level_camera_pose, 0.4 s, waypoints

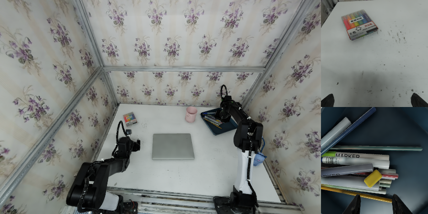R 438 801 637, 8 94 32, 85 10 -51, 39. L -224 786 460, -3 51 86, 100 7 0, 95. Camera 862, -2 71 70, 100 3 0
R610700409508594532585510449039 L444696365497551586600507500095

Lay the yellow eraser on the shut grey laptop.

R611702413500593537587518454039
